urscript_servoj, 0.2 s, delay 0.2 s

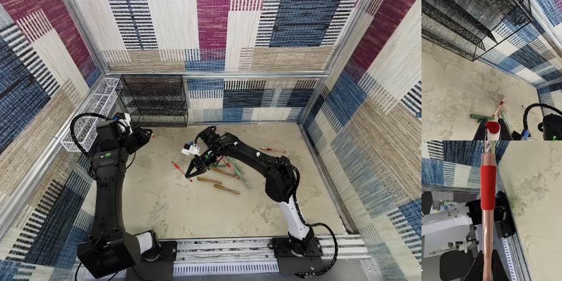R joints 45 127 117 -55 -64 16, 248 149 208, -51 77 -39, 35 -22 -91, 8. L joints 16 71 75 -33 34 -28, 376 306 341, 83 -36 -42, 1 -76 65, 11. Camera -119 58 888, 63 -1 -78, -3 -100 -1
servoj([0.7818, 2.2222, 2.0362, -0.9642, -1.1256, 0.2750]) # right
rq_move(234) # right
servoj([0.2711, 1.2389, 1.3077, -0.5771, 0.6018, -0.4961]) # left
rq_move(224) # left

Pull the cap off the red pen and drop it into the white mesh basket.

servoj([0.7894, 2.3038, 2.0580, -0.4459, -0.8981, 0.6858]) # right
rq_move(255) # right
servoj([0.4569, 1.3674, 1.7590, -0.9155, 0.3110, -0.0697]) # left
rq_move(255) # left
